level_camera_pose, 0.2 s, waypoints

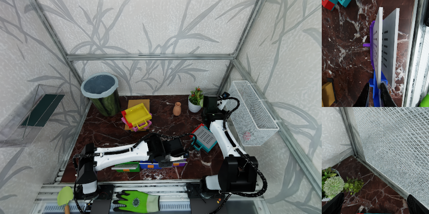R 356 622 507, 68 42 60, 66 -1 -75, 91. L 36 734 253, 22 95 23, 5 22 -97, 16. Camera 893, 0 77 64, 100 0 0
R589655377568542560566499425091 L509683313522595523505522403016

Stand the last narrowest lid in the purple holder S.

R589655377568542560567499425091 L509682313521595523505522403018
